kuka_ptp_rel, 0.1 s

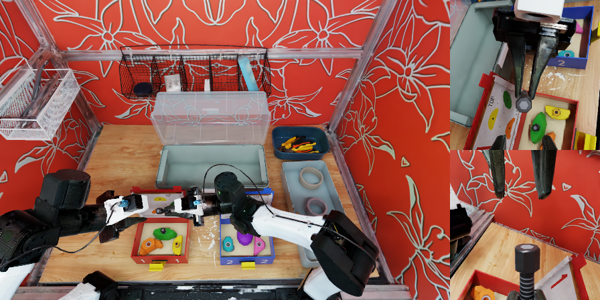R joints 51 88 49 31 -45 -27, 181 102 245, -9 99 -9, 92 12 37, 9. L joints -26 47 73 -71 23 47, 145 160 308, 41 -63 -65, -91 -26 -32, 29. Camera -132 -56 877, 64 1 -76, 0 -100 -1

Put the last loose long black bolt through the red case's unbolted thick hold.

R: PTP_REL {A1 0.00, A2 0.03, A3 -0.04, A4 -0.16, A5 0.30, A6 0.06}
R: GRIP(0.0)
L: PTP_REL {A1 -1.16, A2 0.71, A3 -0.92, A4 2.29, A5 -0.15, A6 -0.78}
L: GRIP(29.1)
